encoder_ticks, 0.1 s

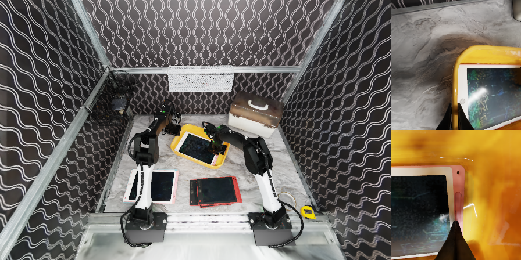R joints 33 131 105 -63 6 58, 380 -76 23, 6 -7 -100, -42 -91 4, 0. L joints -9 136 118 -57 17 12, 508 180 66, 20 -32 -93, -41 -88 22, 9. Camera -133 59 897, 63 0 -77, 0 -100 -1
2423,3541,3242,1335,2112,2707,0,1946,3591,3389,1400,2244,2184,9

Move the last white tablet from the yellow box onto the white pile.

2425,3521,3243,1352,2087,2704,0,1944,3598,3405,1384,2230,2198,0
